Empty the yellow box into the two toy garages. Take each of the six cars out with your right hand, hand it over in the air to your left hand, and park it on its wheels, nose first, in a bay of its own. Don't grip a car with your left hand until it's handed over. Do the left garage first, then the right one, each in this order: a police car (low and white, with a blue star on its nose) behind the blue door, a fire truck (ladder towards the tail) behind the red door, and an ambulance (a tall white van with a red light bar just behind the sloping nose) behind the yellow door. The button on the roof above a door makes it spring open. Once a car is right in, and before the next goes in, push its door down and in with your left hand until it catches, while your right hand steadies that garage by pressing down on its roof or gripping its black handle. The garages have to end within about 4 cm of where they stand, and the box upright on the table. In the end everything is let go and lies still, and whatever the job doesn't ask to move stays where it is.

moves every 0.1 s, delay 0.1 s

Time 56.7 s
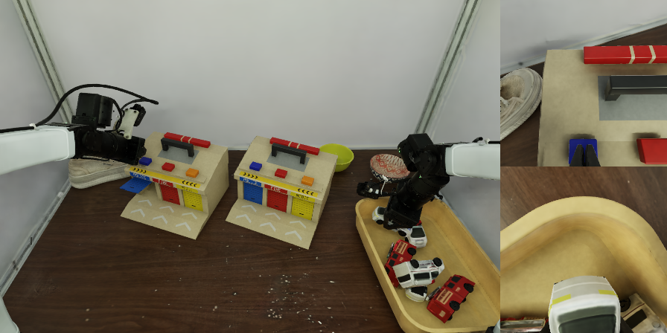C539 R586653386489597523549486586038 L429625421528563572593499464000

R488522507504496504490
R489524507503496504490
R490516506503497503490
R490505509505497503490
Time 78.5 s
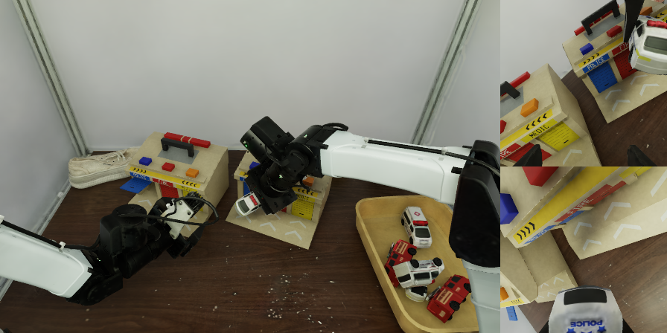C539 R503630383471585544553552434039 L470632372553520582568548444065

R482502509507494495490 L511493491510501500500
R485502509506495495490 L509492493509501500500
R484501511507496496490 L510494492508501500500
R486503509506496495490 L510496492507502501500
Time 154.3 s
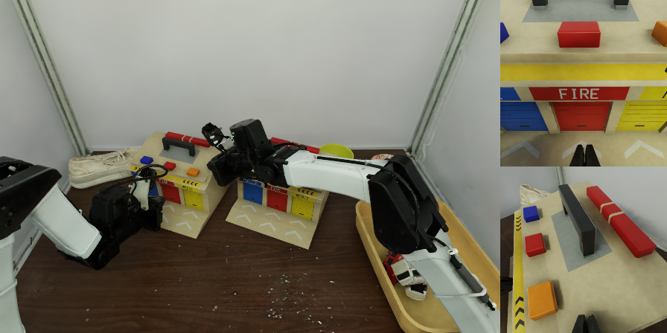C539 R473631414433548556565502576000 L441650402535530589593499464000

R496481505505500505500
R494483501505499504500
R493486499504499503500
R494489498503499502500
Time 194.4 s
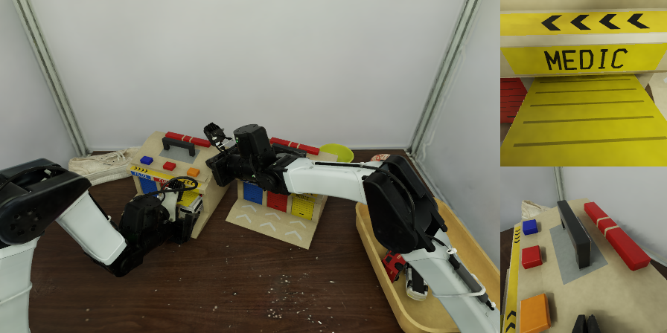C539 R471630416429538559565502576000 L456659395538539584591499460056

R502512499497500498500 L498495492503499498500
R501513499497500498500 L499495494504498497500
R501513498498500497500 L498499493504497498500
R501512498498500497500 L498504491504496498500
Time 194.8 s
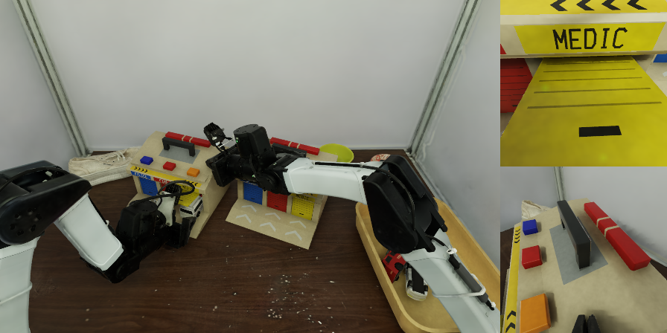C539 R471630416429538559565502576000 L456658395537535586592499460056

R501512499498500497500 L499509490503496499500
R502513499497500498500 L500510490501496499500
R502512499497500498500 L500505492501497499500
R501513499497500498500 L500501494501498498500
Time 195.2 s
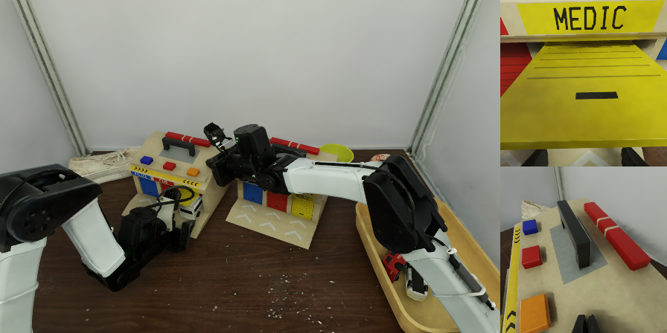C539 R471631416429538559565502576000 L455660393535534587593500463056

R501513499498500497500 L500501494
R501513499498500497500 L500504493
R501512499498500497500 L500505493
R501512499497500498500 L500506493
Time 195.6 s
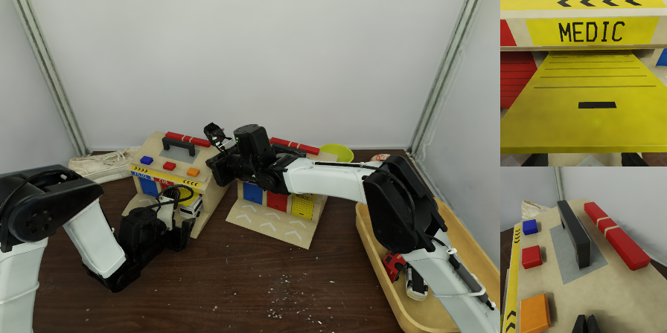C539 R471631416429538559565502576000 L455659394535531588593500464056

R501513499497500498500 L501506493
R501512499497500498500 L501504496
R501513499498500497500 L501501498
R501513499498500497500
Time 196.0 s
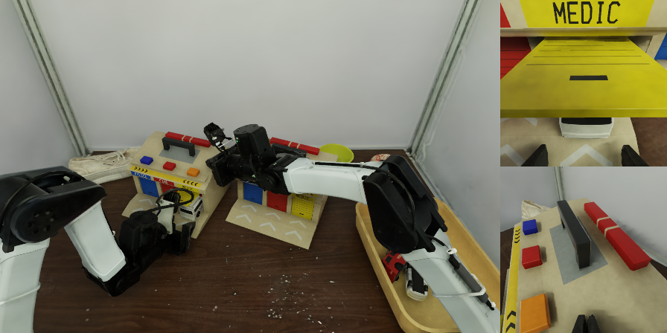C539 R471631416429538559565502576000 L456661392534533588593499464056

R501512499498500497500
R501513499497500498500
R501512499497500498500
R501513499497500498500 L500499500500500500460
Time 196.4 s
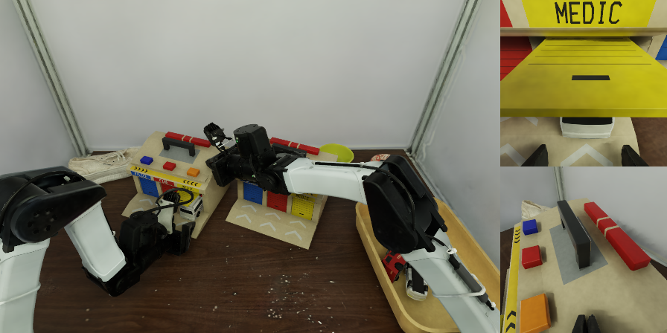C539 R471631416429538559565502576000 L455661392534533588593499464056

R501512499498500497500 L500500500500500500460
R501513499498500497500 L501500503500500500460
R501512499498500497500 L502500506500500500483
R502512499497500498500 L505500512500500500491
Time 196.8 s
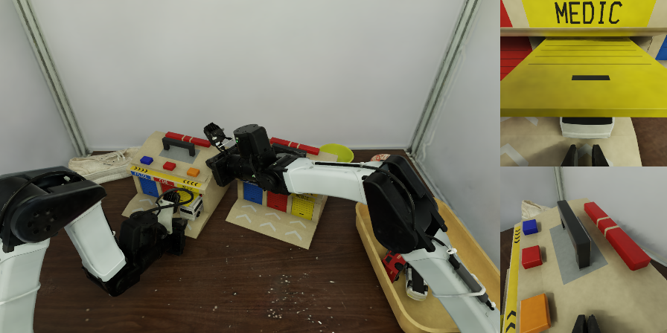C539 R471631416429538559565502576000 L455661392534533588593499464000

R502512499497500498500 L507500519
R501513499497500498500 L510499525
R501513498498500497500 L510499528
R501513498498500497500 L508501526
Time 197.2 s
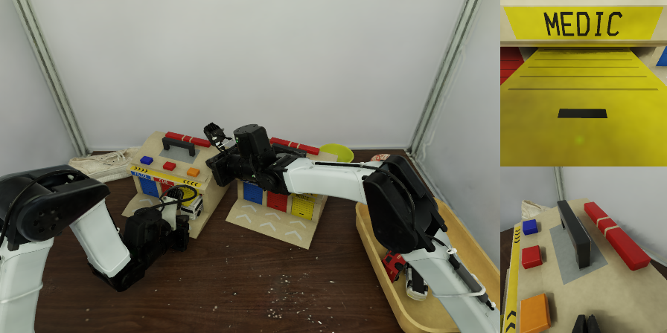C539 R471631416429538559565502576000 L458660396534532588593499464000

R501513499498500497500 L507503524
R502513499497500498500 L505504522
R502513499497500498500 L504504522
R502513499497500498500 L503503519
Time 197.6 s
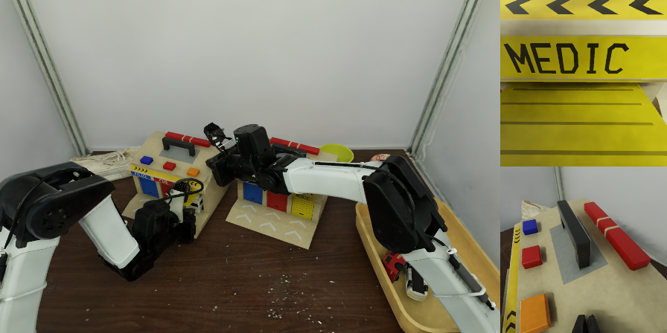C539 R471631416429538559565502576000 L461660401534531589593499464000

R501512499498500497500 L502502517
R501513499498500497500 L501502512
R501512499498500497500 L500501510
R501513499497500498500 L494501495
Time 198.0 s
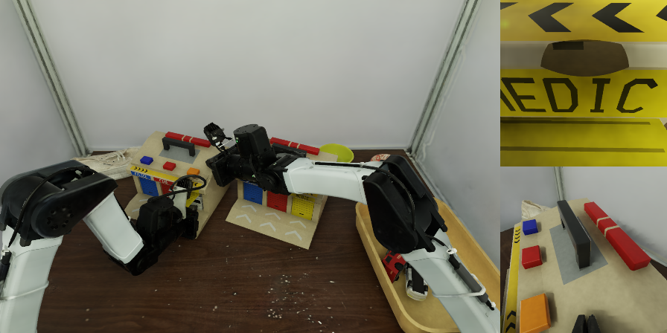C539 R471631416429538559565502576000 L461660404534532589594499465000

R501513499497500498500 L488499480
R501512499497500498500 L484493468
R501512499498500497500 L483483462500501501500
R501513499498500497500 L487478467
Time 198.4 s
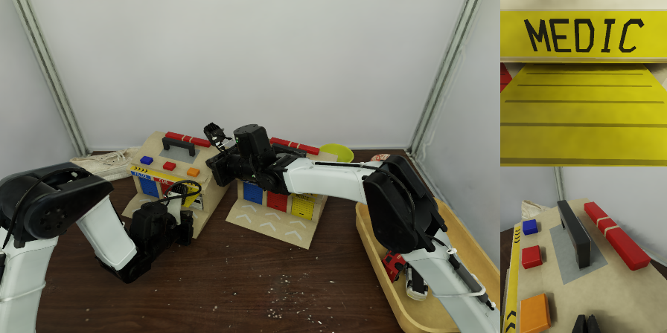C539 R471631416429538559565502576000 L457661396533534588594499465000

R501513499498500497500 L492468470503501499500
R501512499497500498500 L494462472505500498500
R502512499497500498500 L493464475504499498500
R502512499497500498500 L495467483
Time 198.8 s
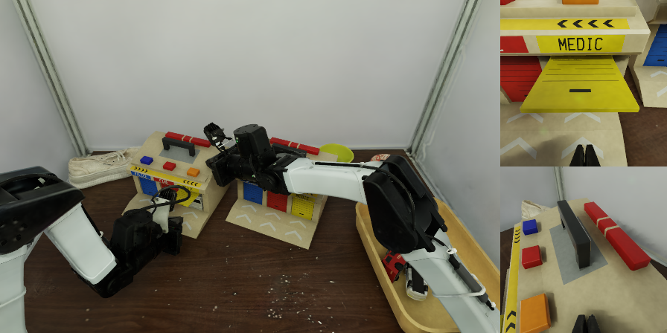C539 R471631416429538559565502576000 L455653387535531588593499463000

R501513499498500497500 L496471491
R501512498498500497500 L496473495
R501512498498500497500 L496476495498499502500
R502512499497500498500 L499476502497500502500
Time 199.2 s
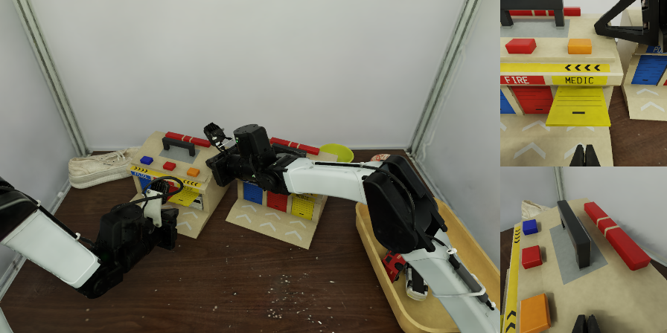C539 R471631416429538559565502576000 L454642384535527590593498464000

R502513499497500498500 L503475510497500502500
R502512499497500498500 L510483525497500502500
R501512498498500497500 L515488538
R501513498498500497500 L513496535
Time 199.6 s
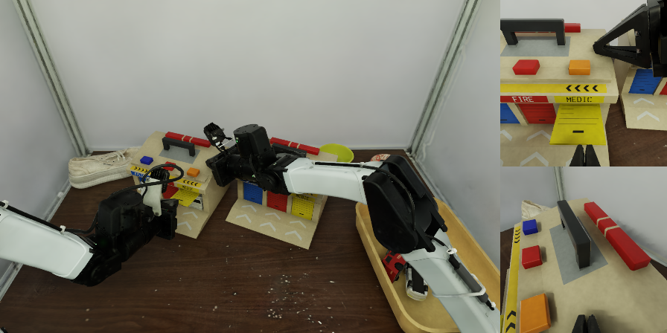C539 R471631416429538559565502576000 L457634388535526590593498464000

R501513499498500497500 L507518525497501503500
R502513499497500498500 L502530515497501502500
R502512499497500498500 L502533512
R501512499497500498500 L503530513
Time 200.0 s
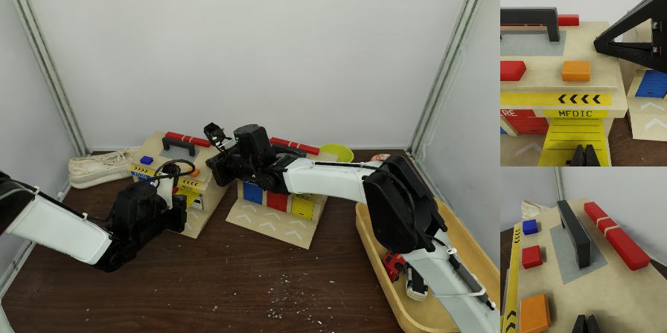C539 R471631416429538559565502576000 L459644393533533588594500465000

R501513498498500497500 L503525515504501498500
R501513498498500497500 L504522518504501498500
R501512499498500498500 L507521527505501498500
R502512499497500498500 L511517536505501497500
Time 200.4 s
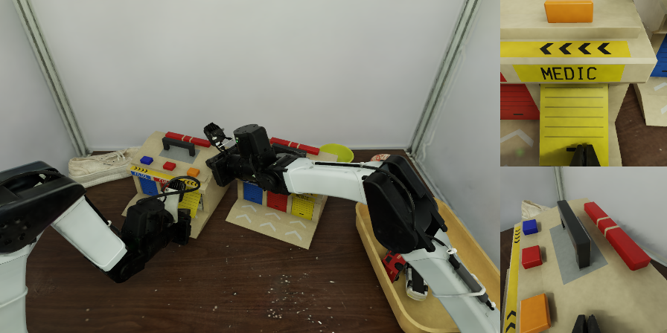C539 R471631416429538559565502576000 L459655394533535588594500465000

R502513499497500498500 L515513543506501497500
R501512499498500498500 L512506536506501497500
R501513499498500497500 L507499522505501498500
R501512499498500497500 L501501509
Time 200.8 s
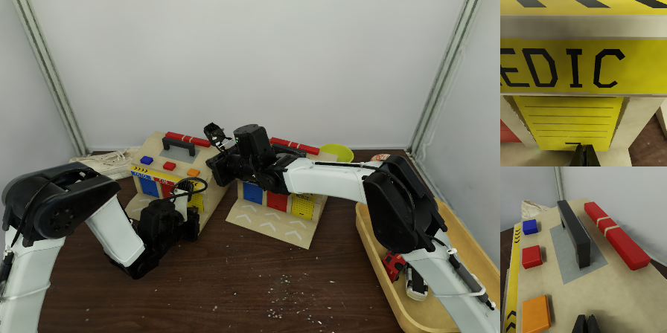C539 R471631416429539559565502576000 L462661403533530589594499465000

R501512499498500498500 L496498497
R501512499497500498500 L493494490
R502495500497500498500 L488477479
R504478502498500498500 L485459471
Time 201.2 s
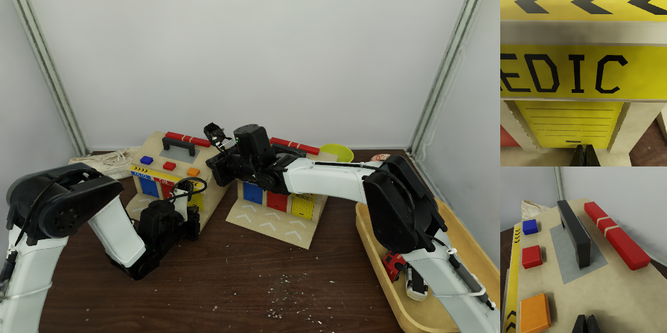C539 R471631416429539559565502576000 L461661401533530589594499465000

R503478502498500498500 L489460479
R502479502 L497467491
R500479504 L501490498
R500478505503500503500 L499509497496501504500
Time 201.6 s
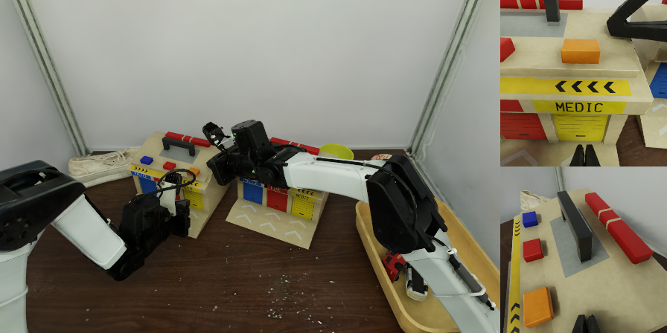C539 R472631415432546557565502576000 L459648397534526590594498465000

R499478506504501504500 L499508498496501504500
R499478506504501504500 L499506498497501503500
R498478506505501504500 L500504499498501502500
R498478506505500505500
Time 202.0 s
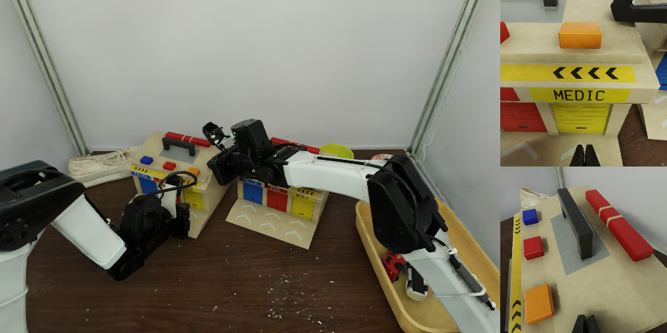C539 R472631414432547556565502576000 L458651396534530589594499465000

R498480506505500505500 L501498500
R498480505505500505500 L501496501
R498480506505500505500 L501496501
R498481506505500505500 L501495501
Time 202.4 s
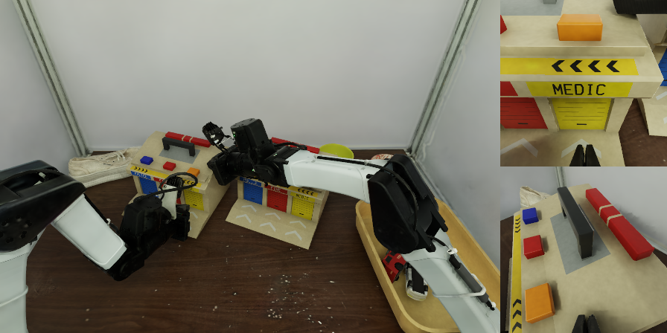C539 R473631414432548556565502576000 L458651396534531589594499465000

R498481506505500505500 L500495501
R498481506505501504500 L500495501
R498482505505500504500 L500496501
R496483502504500504500 L500496501
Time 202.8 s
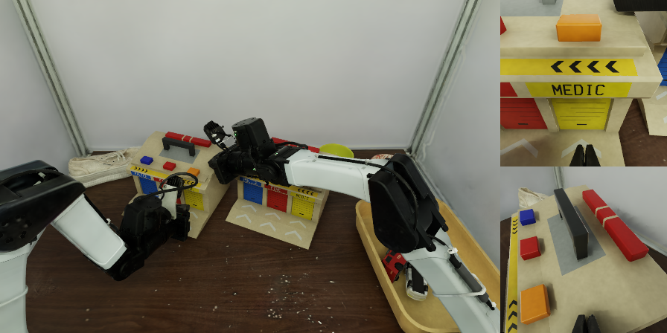C539 R473630415432547557565502576000 L458651396534531589594499465000

R494484500504499504500 L500497501
R494486499503499503500 L500498501
R495488498502499502500
R496491497
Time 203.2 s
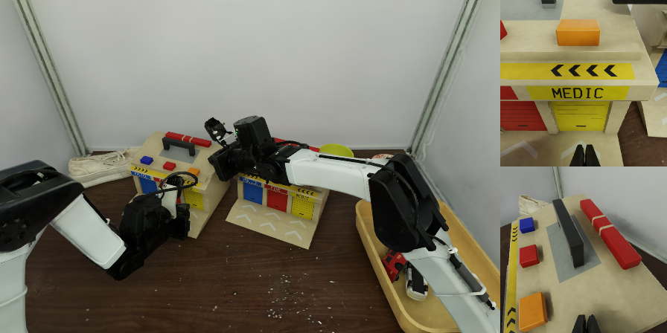C539 R473627417431543558565502576000 L458651396534530589594499465000

R497496497
R498499497
hold
hold
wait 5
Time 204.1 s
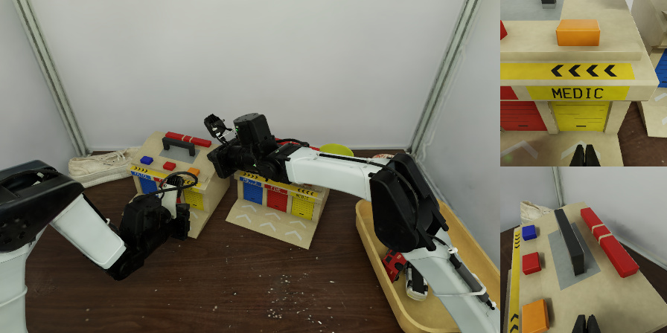C539 R473626417431542558565502576000 L458651396534530589594499465000

R501501499
hold
hold
hold
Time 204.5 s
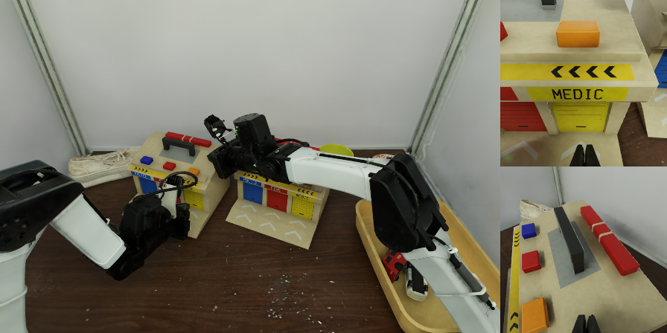C539 R473627417431543558565502576000 L458650396534530589593499465000

hold
R503491498500500500540 L498494497498500501500
R506483497500500500540 L496488494497500502500
R510477494500500500540 L494483492495500502500
R513475492500500500540 L493484490493500503500
R515482488500500500538 L493494488490500505500
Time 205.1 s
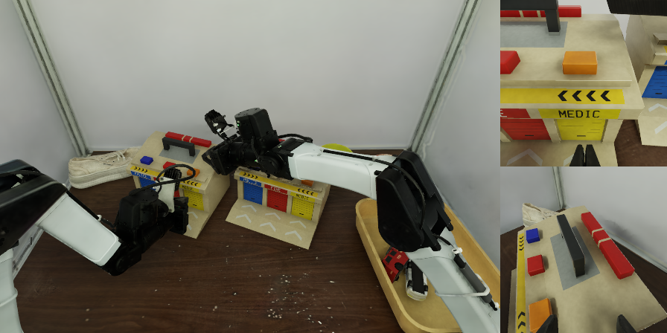C539 R474618415430541559565502576058 L458641395535527590593499464000

R517494485498500499522 L494501486488501506500
R527509483493505497500 L497504488487501506500
R535515482490509497500 L500502491488501505500
R535515485490511498500 L503501495490500504500
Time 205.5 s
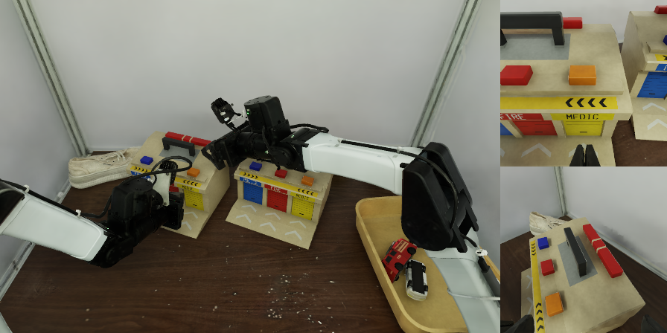C539 R479613411431542559566502575079 L457638393534533588593500464000

R540513486488515499500 L507499498491500503500
R542513488487518500500 L510497499492500503500
R540519490486517499500 L511498498493501502500
R543524489484519498500 L516492499493501502500
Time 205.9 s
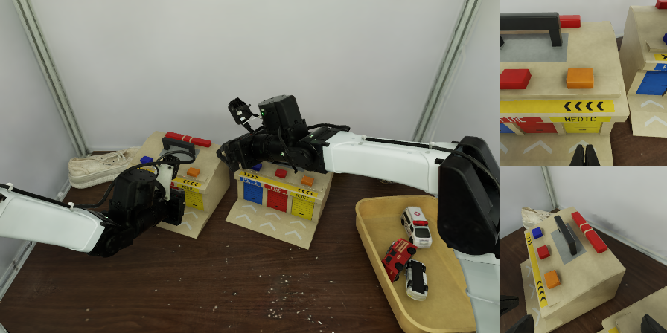C539 R491610405439547563574508566079 L458635393534539586593500463000

R545526488483520498500 L519489501493500502500
R543529489484519497500 L519488501493500502500
R546529488483519497500 L520487502493500502500
R549528488483520497500 L518492501492499504500
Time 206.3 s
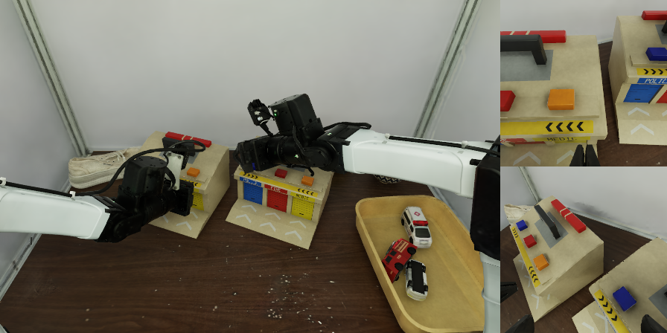C539 R500610401447553566582514556079 L464630395535541584592499461000

R546530489484519496500 L515495501492498504500
R549531488483520496500 L519495502492498504500
R550531487483521496500 L520501502490498505500
R546533487483519496500 L517506502490498506500
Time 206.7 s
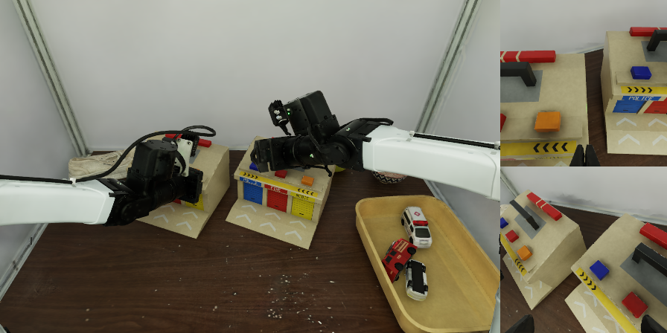C539 R511610397456560567589518541079 L470623396536542583592499461000

R549534486483520496500 L520508502489499506500
R550534484482521496500 L520510501488499507500
R547535485483519495500 L519511502489499506500
R549536484483520495500 L522511502489499506500
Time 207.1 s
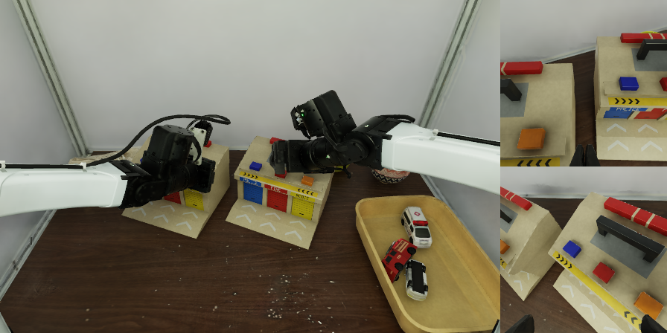C539 R522612394467568565594522525079 L476619399536547581592498460000

R551536483482521495500 L522513501489498507500
R547537483483519495500 L521514502490498507500
R549537482482520495500 L523515501490498507500
R551537480482521495500 L522517501489498507500
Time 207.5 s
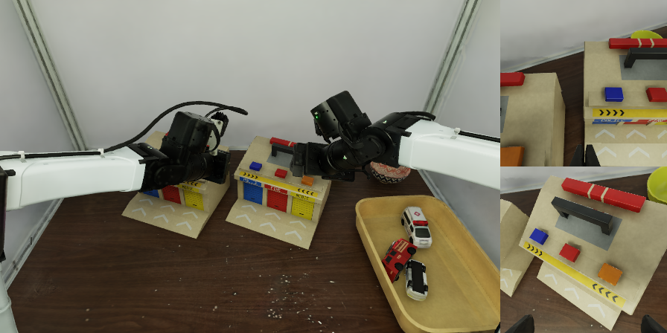C539 R533614390476575561597524508079 L484617401536551578591498459000

R548537481483519494500 L520517502490498507500
R550538479482520494500 L519518501490499507500
R551538478482520494500 L517521500490499507500
R547538479483519494500 L515520500491498506500
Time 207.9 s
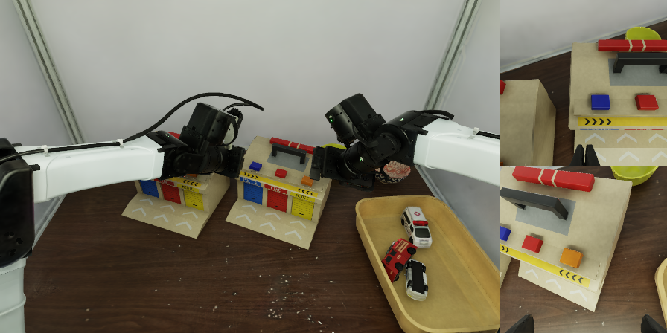C539 R545618386486582556597523491079 L491616403535556575591498459000

R549539478482519494500 L514519502492498506500
R549538477481520494500 L513519504492498506500
R546538477482518495500 L512517505493498505500
R547538475481519495500 L511516510494498505500
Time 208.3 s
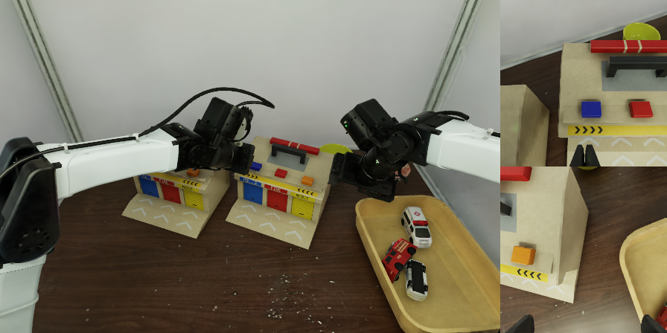C539 R557622383495588548594520474079 L496617406534559573591498459000

R547539472480519496500 L509517513494498505500
R543537473481517496500 L509516515495499505500
R545538471480518496500 L508516518495499505500
R543537471480517496500 L506517518495499505500
